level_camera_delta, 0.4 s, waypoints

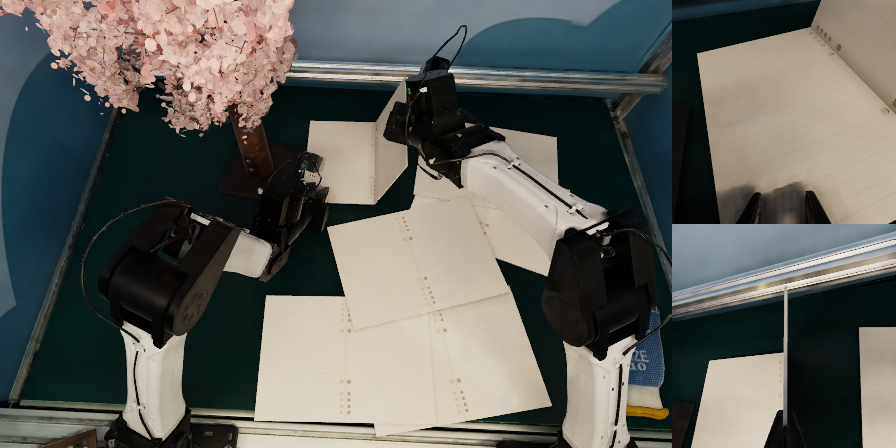R 132 642 558, -15 60 79, 95 31 -5, 2. L -31 765 474, 38 47 80, 91 -1 -43, 27. Camera 781, 1 89 46, 100 -1 0

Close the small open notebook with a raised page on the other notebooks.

R497518498499499500515 L497527492494501503499
